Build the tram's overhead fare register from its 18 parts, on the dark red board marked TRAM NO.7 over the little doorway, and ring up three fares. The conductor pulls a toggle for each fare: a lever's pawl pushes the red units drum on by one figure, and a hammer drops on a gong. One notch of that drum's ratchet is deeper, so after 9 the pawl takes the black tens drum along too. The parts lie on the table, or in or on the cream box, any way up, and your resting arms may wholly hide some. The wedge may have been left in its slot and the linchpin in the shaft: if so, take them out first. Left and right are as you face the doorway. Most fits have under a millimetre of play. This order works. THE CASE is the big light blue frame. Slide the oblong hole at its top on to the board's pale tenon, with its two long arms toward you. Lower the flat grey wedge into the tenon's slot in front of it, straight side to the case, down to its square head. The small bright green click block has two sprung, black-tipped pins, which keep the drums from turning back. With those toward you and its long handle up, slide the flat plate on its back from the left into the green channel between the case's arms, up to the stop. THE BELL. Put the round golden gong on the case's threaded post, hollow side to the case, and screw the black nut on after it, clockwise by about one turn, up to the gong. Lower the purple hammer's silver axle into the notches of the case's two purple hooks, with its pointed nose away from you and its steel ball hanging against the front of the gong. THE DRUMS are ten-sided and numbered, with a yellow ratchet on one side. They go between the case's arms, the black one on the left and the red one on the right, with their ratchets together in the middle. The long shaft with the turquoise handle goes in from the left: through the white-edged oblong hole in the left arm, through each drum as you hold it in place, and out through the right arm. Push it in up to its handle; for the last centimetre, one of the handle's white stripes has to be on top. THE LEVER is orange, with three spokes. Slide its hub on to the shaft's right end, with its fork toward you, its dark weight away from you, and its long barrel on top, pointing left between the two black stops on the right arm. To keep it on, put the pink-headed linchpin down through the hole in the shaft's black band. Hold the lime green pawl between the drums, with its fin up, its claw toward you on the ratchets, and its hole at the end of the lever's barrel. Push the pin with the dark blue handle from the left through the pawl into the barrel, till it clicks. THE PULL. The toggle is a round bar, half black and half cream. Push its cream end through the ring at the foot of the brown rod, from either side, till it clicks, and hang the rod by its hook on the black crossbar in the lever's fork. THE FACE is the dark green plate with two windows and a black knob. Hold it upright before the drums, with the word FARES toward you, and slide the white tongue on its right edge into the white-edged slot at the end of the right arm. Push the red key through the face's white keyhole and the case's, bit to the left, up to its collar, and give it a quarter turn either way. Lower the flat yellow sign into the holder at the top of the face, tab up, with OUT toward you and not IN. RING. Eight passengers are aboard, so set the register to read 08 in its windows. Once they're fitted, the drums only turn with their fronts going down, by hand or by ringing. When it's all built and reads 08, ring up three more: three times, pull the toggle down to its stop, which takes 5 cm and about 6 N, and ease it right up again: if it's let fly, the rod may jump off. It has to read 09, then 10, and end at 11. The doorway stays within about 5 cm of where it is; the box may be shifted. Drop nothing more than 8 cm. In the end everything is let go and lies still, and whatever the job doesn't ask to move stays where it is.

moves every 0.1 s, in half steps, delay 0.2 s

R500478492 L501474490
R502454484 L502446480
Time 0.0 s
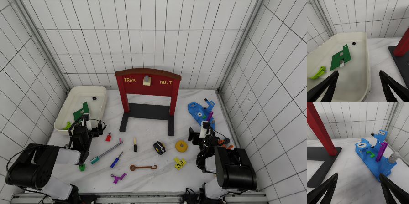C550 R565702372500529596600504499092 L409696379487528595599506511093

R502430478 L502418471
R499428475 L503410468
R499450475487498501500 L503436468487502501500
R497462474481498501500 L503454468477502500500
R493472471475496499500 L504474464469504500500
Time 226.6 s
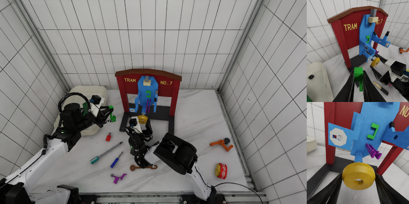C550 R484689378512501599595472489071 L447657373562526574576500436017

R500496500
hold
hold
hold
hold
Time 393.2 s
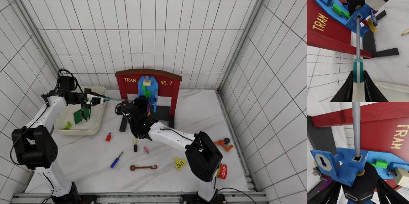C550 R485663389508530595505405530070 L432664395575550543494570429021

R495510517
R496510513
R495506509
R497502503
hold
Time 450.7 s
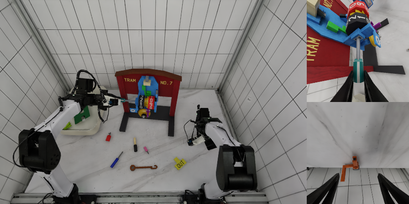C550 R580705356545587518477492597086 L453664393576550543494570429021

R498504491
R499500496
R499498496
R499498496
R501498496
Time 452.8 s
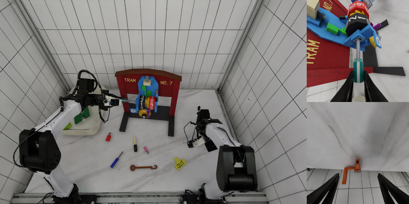C550 R580707354543589516475495597086 L455664392576549542494570429021

L530494490
L532494488
L537494487
L541492487
L541492488504506499490
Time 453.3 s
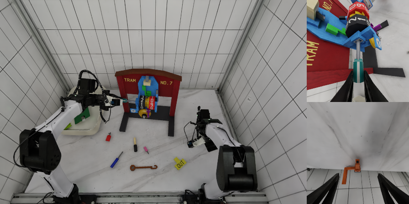C550 R580707354543589516475495597086 L456664392576550542494569428021

L536492489504506499490
L529494493506506502490
L522494496505504504490
L516496500507502504490
L512498503507500506490
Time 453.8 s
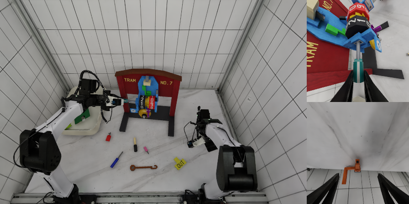C550 R580707354543589516475495597086 L457664392576550542496568427021

L509498505507498506490
L509498505507498506490
L509498505507498506490
L509498505507498506490
L509498505507498506490
L509498505507498506490
L509498505505500504490
L510498503
L510498503
L508498502
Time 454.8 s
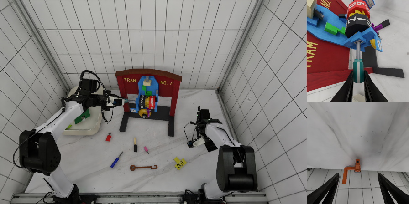C550 R580707354543589516475495597086 L457665392573551544495569428021

L508496500
L508496500
L508498500
L508496500
L508496500
L508496500
L508496500
L516494496500504500490
L525492492496506499490
L534490491494506500490
L541488487492508500490
L541490487484508500490
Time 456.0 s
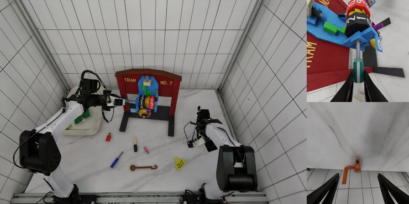C550 R580707354543589516475495597086 L457665393572552545495569428021

L514500494473502499490
L512500495468504497490
L515500492466504497490
L513498489464502496490
L512498487462502496490
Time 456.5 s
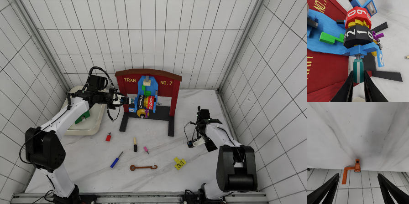C550 R580707354543589516475495597086 L465663392571558540491564423021

L516498486462502496490
L518496486464502494490
L516496488473504492490
L511496489481504493490
L504498493488504492490
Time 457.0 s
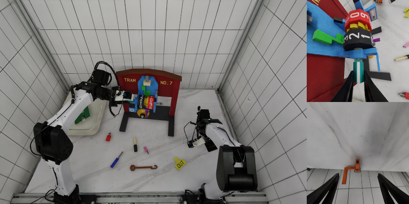C550 R580707354543589516475495597086 L466664392569566530490549414021

L499500496490502493490
L494502498491500495490
L490504499490498497490
L485506502490496497490
L485506502490496497490
L487506503490496497490
L487506503490496497490
L487506503490496497490
L487506503490496497490
L487506503490496497490
L487504501490496497490
L487504501492498498490
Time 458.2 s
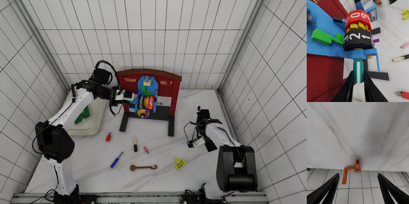C550 R580707354543589516475495597086 L467664392568568528491546412021

L489504501492498498490
L492504500
L492502500
L494500500
L494500500
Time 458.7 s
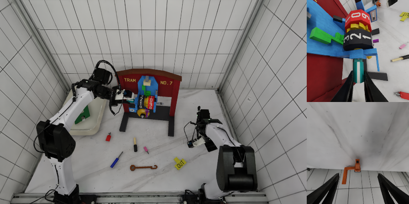C550 R580707354543589516475495597086 L467664392569568526491543410021

hold
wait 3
L498500501502500501519
L498500501502500501519
L499500502502500501517
L503498505
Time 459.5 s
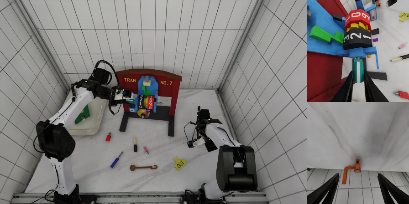C550 R580707354543589516475495597086 L466665391569568525491542410030

L503496503
L503496505
L503496505
L503496503
L501496502
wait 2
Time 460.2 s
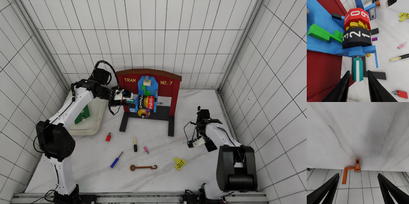C550 R580707354543589516475495597086 L465665391569568525491542409039

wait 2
L500498500498504491500
L500496500499508481500
L502496501497514472500
L502496499497516466500
L508492500498518464500
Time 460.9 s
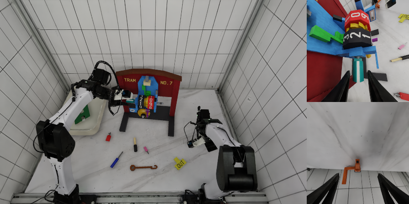C550 R580707354543589516475495597086 L466665392571566524491542410039

L513496497496520462500
L515496498496522462500
L513502499494522461500
L510508501492522462500
L509508498492522462500
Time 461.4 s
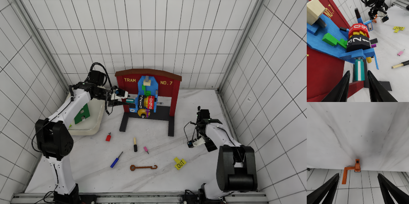C550 R580707354543589516475495597086 L466663391584551517492544410039

L507506498493516471500
L503506497493510481500
L502504499495506488500
L500506500494504492500
L498510501493502494500
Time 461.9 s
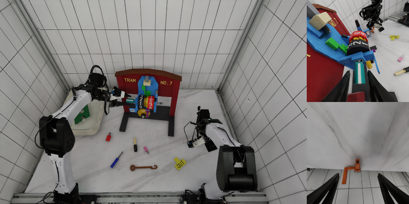C550 R580707354543589516475495597086 L467663391593536508491544411039

L498512501493502496500
L498514501494502498500
L498512501
L498506499
hold
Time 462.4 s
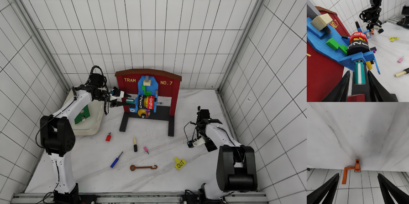C550 R580707354543589516475495597086 L468663392594533506491543410039

L500492500
L500492500
L500492500
L499494502
L500494500
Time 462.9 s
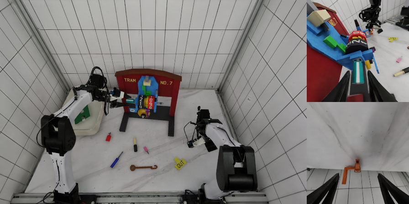C550 R580707354543589516475495597086 L467665391594533505490541409039

L500496500
hold
hold
hold
L500498500500500500460
L500498500500500500460
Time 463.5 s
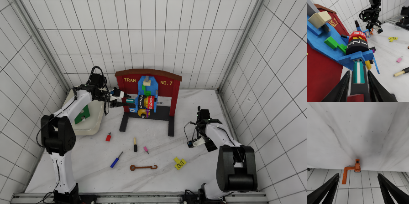C550 R580707354543589516475495597086 L467664391594533505490542410039

L500498500500500500479
L500498500500500500479
L500498500500500500479
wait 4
L500500500487500501490
L500500500477500502490
L502502501466500503490
L501502496460500501490
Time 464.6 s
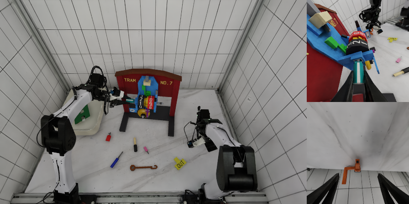C550 R580707354543589516475495597086 L467664391594534504490539409021

L501502496458500501490
L501504496458500501490
L501504496456500502490
L501504496454500502490
L508504494466500501490
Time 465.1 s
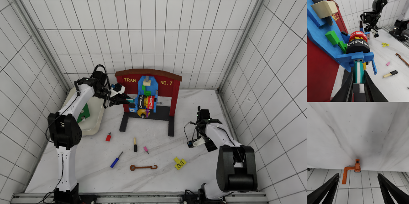C550 R580707354543589516475495597086 L467664392593537497489520403021

L512504493482500499490
L514502494492500498490
L516504496494500498490
L516502496
L516500496
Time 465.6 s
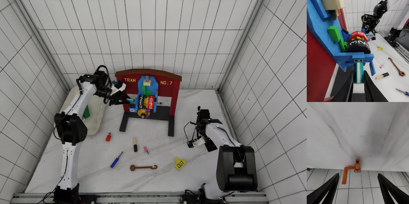C550 R580707354543589516475495597086 L468664391593537491489501401021

L518500497
L517500499
L515500498
L513500497
L509500498
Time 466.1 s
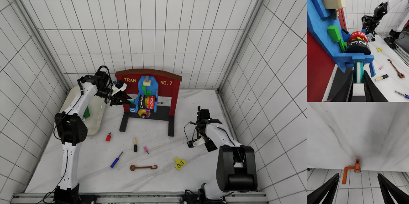C550 R580707354543589516475495597086 L469664391593535490490499401021

L509498498
L509500498
L509500498
L504500499
hold
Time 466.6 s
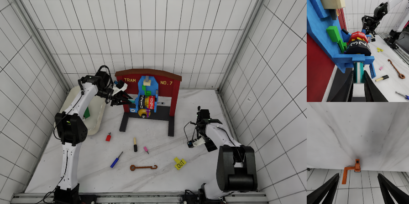C550 R580707354543589516475495597086 L470665391593535490490499401021

hold
hold
L500500500504500501524
L500500500502500501524
L501500498502500501521
L497498495
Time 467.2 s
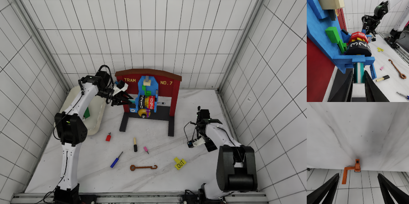C550 R580707354543589516475495597086 L470664391593536490490500401024

L495496495
L497494497
L497496497
L497496497
L499496498
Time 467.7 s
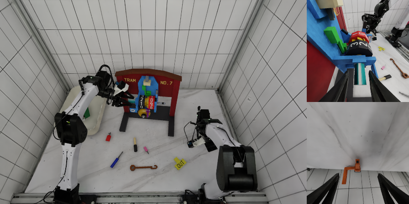C550 R580707354543589516475495597086 L471665392593537491489503401044

L501496496
L501496498
L501496498
L501496498
L502496499
L502496499
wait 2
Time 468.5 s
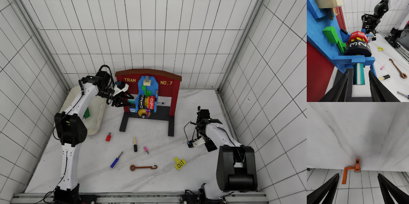C550 R580707354543589516475495597086 L471665391592537491489502401044

hold
hold
hold
R503498497498500499464 L484498506
R505498495499500498464 L470494510502496499500
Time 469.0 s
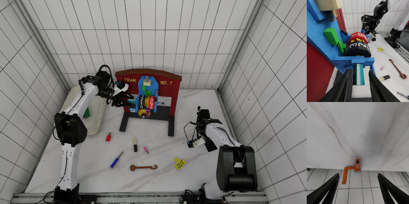C550 R580707354543589516475495597086 L471664391593536490489502401044

R505498495499500498480 L459490512502494499500
R504498495 L451502513500492500500
R504498495 L452498507500492500500
R504498495 L456492502502494501500
R504498495 L458480488510498503500
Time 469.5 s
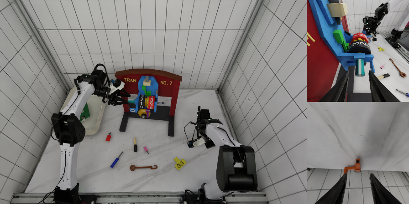C550 R580706354543589516475495597050 L466662392593535493492503400044

R502500494 L455472475517500505500
R501502496 L457466459525502507500
R499502496 L459466447530504511500
L469472433535508516500
L476482429537512523500
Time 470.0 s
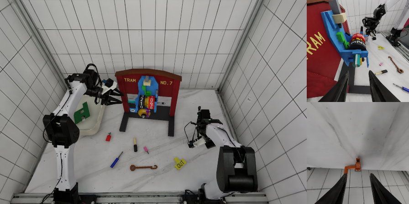C550 R581706354544588516475495597050 L458657388593536498494510401044

L483500450527510522500
L497512449525514523500
L512528441522516527500
L515534438517516528500
L533532441517518528500
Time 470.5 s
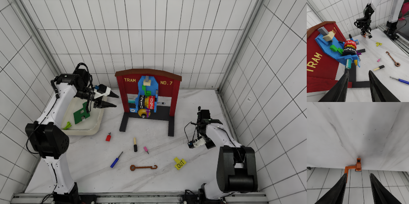C550 R581706353544588515475496597050 L455649375591542500487529405044

L544534452517516528500
L552546456513516528500
L558556464507512527500
L558558472504506524500
L558558479502504521500
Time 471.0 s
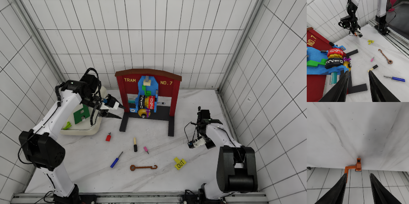C550 R581706353544588515475496597050 L465652360585552492470534411044

L557556481503502519500
L559554481503500519500
L558556479503498518500
L556556476504496516500
L556556476504496514500
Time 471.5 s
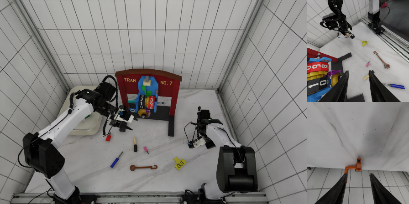C550 R581706353544588515475496597050 L477660351579559485460531413044

L553552480504494514500
L538536498507492510500
L531534502508492508500
L525530501506492508500
L524532496506494508500
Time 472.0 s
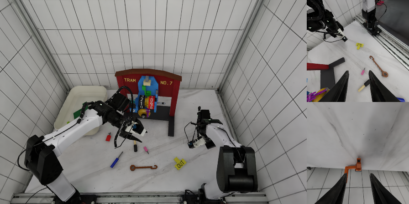C550 R581706353544588515475496597050 L489669340575564480455526415044

L524530494506494508500
L518524503507494506500
L514520508507494506500
L512518510507494504500
L513520506507494506500
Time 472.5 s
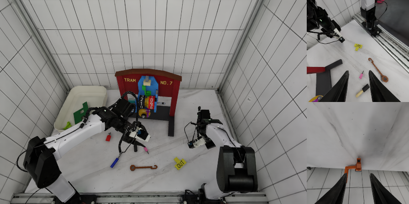C550 R581706353544588515475496597050 L492673336573565480455525414044

L512522503505494505500
L511520505507494506500
L510520507507494506500
L507516510507494506500
L506514514507494504500
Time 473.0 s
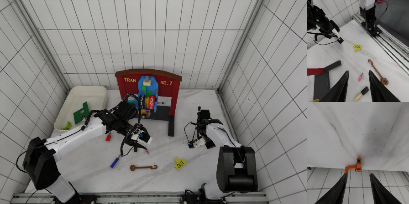C550 R581706353544588515475496597050 L494674334573565480455525414044

L503512518507494504500
L501512517507496504500
L502510515505496504500
L502510515505496504500
L502510515505496504500
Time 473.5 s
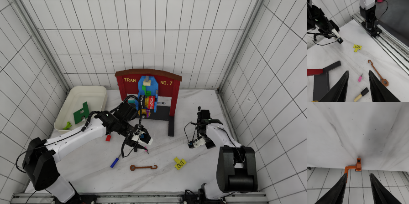C550 R581706353544588515475496597050 L495675333573565481455525414044

L501510511503496503500
L502508507
L501508502
L500508500
L501506498
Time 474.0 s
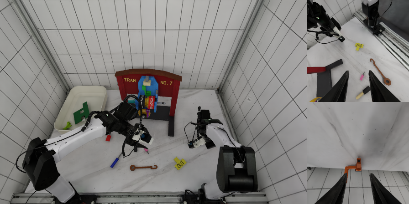C550 R581706353544588515475496597050 L495675335573567485457528414044

L501506498
L501506498
L501506498
L501504498
hold
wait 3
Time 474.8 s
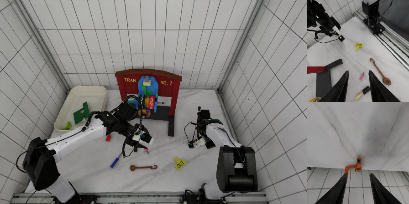C550 R581706353544588515475496597050 L495676335573567485457527414044

hold
R506510502499500502478
R510520503499500502478
R511528505499500502488
R512532510
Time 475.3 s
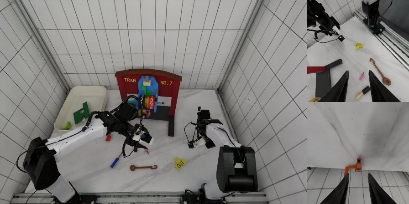C550 R581707353544588515475496597035 L495676335573567485457527414044

R513536514
R512536516
R510528515
R508524515
R506520514
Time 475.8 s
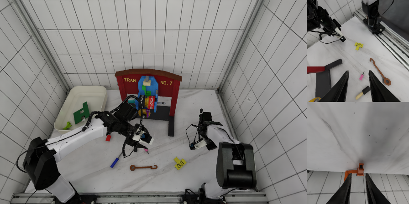C550 R584712353544589513476497597029 L495676335573567485457527414044

R507524512
R507524510
R507524510
R507522510
R503518511
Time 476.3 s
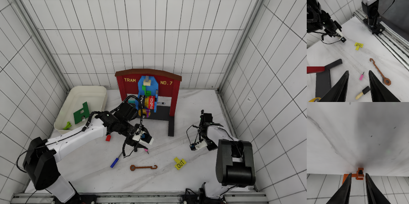C550 R585715353544589514476497597029 L495676335573567484457527414044

R502514509
R500510508
R500510506
R499510504
R499510504
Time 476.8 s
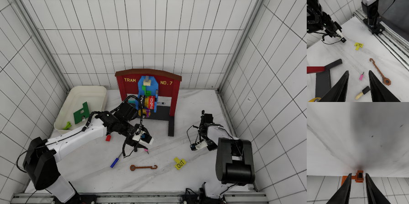C550 R586716354544588514476497597029 L495676335573567484457527414044

R499508502
R499504502
hold
hold
hold
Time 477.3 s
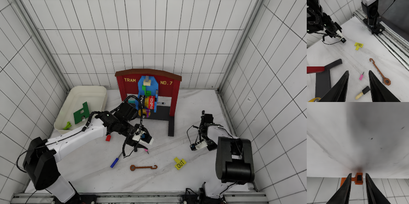C550 R586718355543589514475496597029 L495676335573567484457527414044

hold
R500500500501500498471
R500500500501500498471
R500500500501500498489
R501500498500500500489
R501500498500500500489
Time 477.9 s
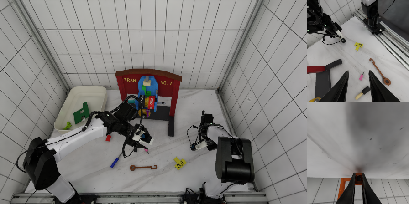C550 R586718355543589515475496597012 L495676335573567484457527414044

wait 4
R501486498 L500500500500500500506
R501470498 L500500500500500500506
R499448504502500499490
R495426509504500499490
R495404532517500499490
R496390553530500498490
R494394559534500497490
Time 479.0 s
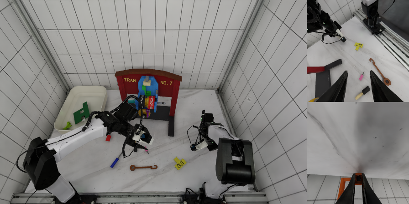C550 R585714353542590512475499597012 L495676335573567484457527414050

R490394559536500498490
R487394561538502498490
R487388563542502499490
R491402554537502500490
R472406534537508500490
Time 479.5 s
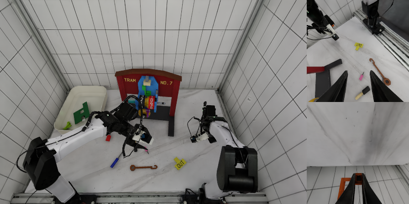C550 R584700361542587525473485595012 L495676335573567484457527414050

R451410518537514502490
R441410511538516504490
R444416493538522504490
R449428473535530501490
R454440464531530500490
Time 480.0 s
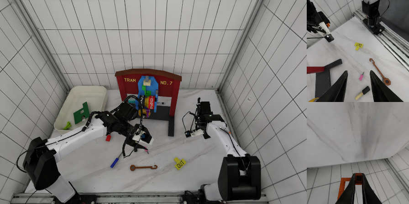C550 R574691364539584537474471592012 L495676335573567484457527414050

R458458449527532499490
R468472437525536499490
R479474442521532498490
R484472437528534497490
R487468434533534495490
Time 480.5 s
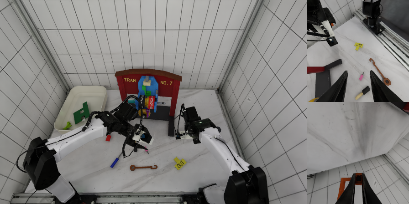C550 R561686355541581542484461591012 L495676335573567484457527414050

R496470447529528493490
R502466447535528495490
R509464446539528494490
R503460438547522494490
R502458440553518496490
